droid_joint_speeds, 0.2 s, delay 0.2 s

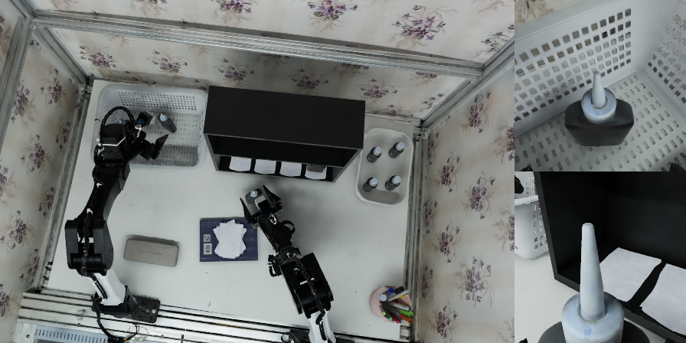R joints 31 128 42 77 -7 -1, 407 -16 60, 76 64 -12, 64 -77 1, 76. L joints 11 117 77 0 28 21, 538 328 100, 75 -32 -57, -39 -92 0, 77. Camera 157 -62 1481, 22 4 -97, 20 -98 1

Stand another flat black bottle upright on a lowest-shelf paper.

[0.00, 0.00, 0.00, 0.00, 0.00, 0.00, 0.19, 0.00, 0.00, 0.00, 0.00, 0.00, 0.00, 0.18]
